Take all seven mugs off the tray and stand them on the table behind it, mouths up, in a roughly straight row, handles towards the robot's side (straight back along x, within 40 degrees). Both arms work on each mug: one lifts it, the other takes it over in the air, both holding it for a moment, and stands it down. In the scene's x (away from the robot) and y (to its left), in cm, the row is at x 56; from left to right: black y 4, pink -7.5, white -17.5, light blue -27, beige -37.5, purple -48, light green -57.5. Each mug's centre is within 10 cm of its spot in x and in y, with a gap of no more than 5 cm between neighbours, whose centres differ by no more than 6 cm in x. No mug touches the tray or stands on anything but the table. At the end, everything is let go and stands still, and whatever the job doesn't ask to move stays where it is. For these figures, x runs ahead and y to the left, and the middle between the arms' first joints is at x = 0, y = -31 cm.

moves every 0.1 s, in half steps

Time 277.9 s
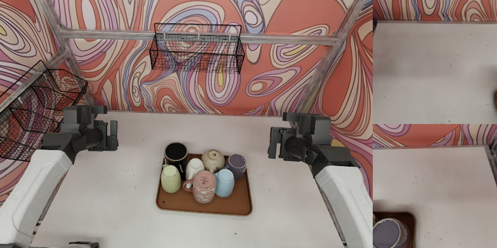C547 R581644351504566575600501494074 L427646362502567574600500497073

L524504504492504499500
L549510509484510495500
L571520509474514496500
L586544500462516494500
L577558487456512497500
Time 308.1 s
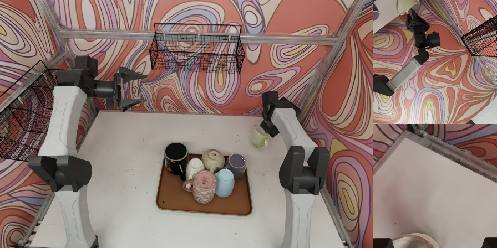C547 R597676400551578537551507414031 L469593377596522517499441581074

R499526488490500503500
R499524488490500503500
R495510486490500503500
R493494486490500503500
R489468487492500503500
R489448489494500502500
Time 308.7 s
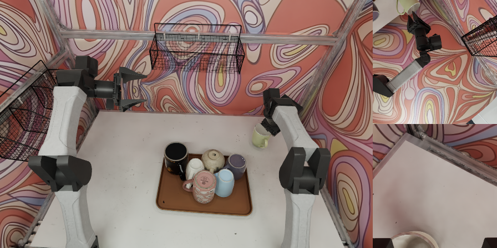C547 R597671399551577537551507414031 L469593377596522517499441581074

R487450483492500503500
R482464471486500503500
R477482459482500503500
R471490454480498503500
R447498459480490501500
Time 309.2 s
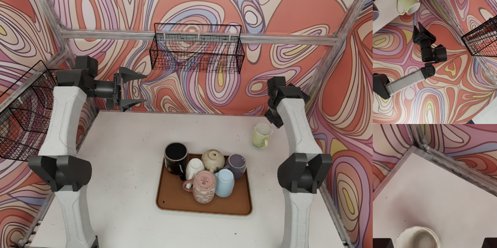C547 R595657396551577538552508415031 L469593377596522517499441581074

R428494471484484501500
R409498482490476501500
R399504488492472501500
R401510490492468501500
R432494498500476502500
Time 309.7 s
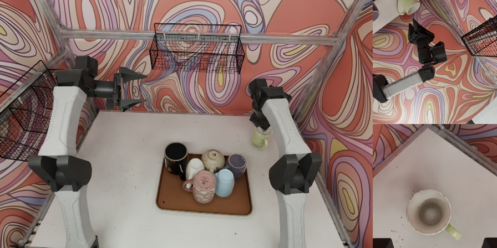C547 R578660393546580538564500423031 L469593377596522517499441581074

R432480500506476504500
R424474501510474503500
R406476500510468505500
R414480504510472505500
R410486504510470507500
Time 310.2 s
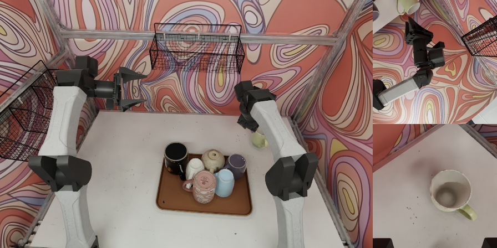C547 R565659391541579545575499434031 L469593377596522517499441581074

R414490498508470507500
R405490492508466505500
R418484497508470507500
R411482494510468507500
R413484488510468507500
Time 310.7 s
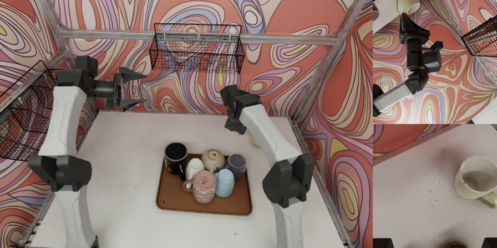C547 R552660388533579552585499448031 L469593377596522517499441581074

R406490478508466507500
R419486485508472507500
R415488485509470509500
R416490479509468509500
R410494468508464507500
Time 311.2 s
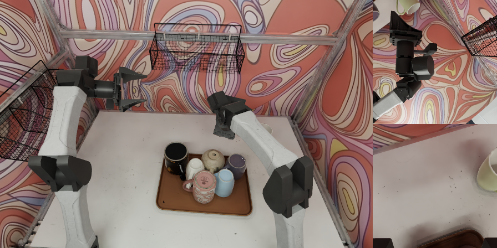C547 R538661382524578557593498464031 L469593377596522517499441581074

R422488477508470507500
R418488475509470509500
R420488473509468509500
R415496457507464508500
R428492467507470508500
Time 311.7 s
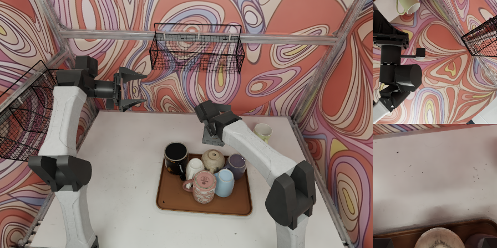C547 R526662374513578562598498482031 L469593377596522517499441581074

R426492465509470509500
R427494463509468509500
R423496451507464508500
R431492462507470510500
R429492460507470510500
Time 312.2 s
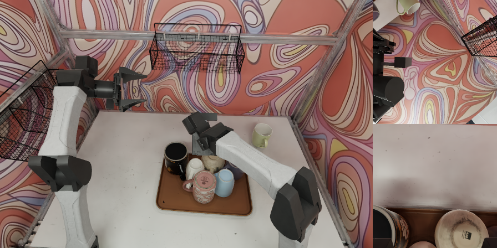C547 R515664365502577564600498499031 L469593377596522517499441581074

R435496454507468510500
R430500442507464508500
R439496454507470508500
R441494460507472510500
R452494465507476510500
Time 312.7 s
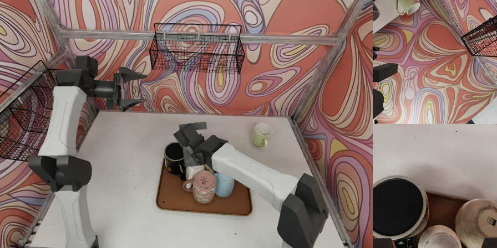C547 R506666356492575565599497515031 L469593377596522517499441581074

R458496463505476510500
R456496463505476510500
R458494469505478510500
R464494476503482510500
R467492480503484508500
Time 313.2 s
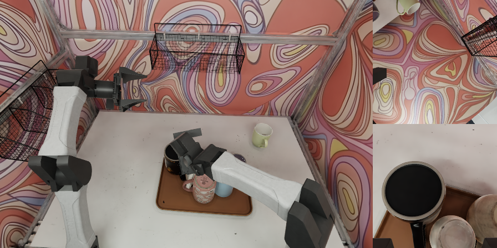C547 R502667350485574565597497525031 L469593377596522517499441581074

R471492480503486508500
R473494478503486508500
R474496476503486508500
R473494478503486508500
R475492484501488508500
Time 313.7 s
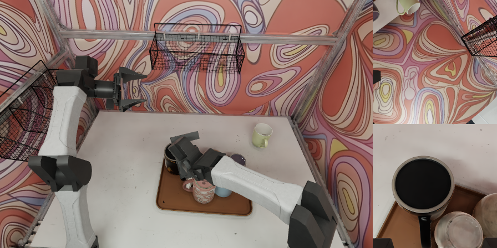C547 R500668347482574565595497530031 L469593377596522517499441581074

R477492487501490508500
R481492491501492508500
R482492493501494508500
R481492491501494508500
R483492491501494508500
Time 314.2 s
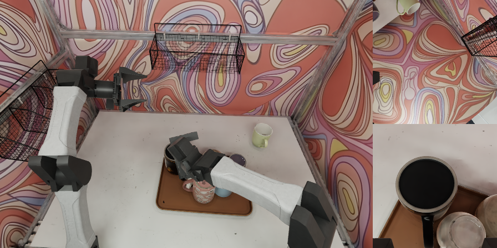C547 R499668347481573565595498531031 L469593377596522517499441581074

R486492493501494508500
R490494495500496506500
R494496498
hold
hold
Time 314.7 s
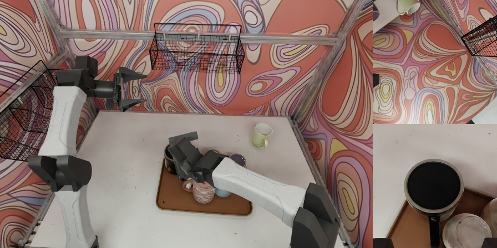C547 R498666346477572565595501533031 L469593377596522517499441581074

hold
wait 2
R495522514
R488540529
R483558541
R481574547
